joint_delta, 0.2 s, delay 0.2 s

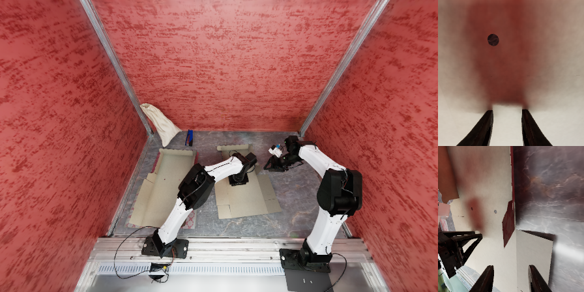R joints 4 117 93 -62 -35 -1, 395 -184 88, 1 56 -83, 11 -82 -56, 36. L joints -45 132 107 -62 -1 -56, 326 -16 16, 3 -3 -100, 19 -98 4, 30. Camera -43 67 800, 63 4 -77, 8 -100 1

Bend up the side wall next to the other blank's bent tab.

R447432372543494422501 L501526477528504501501
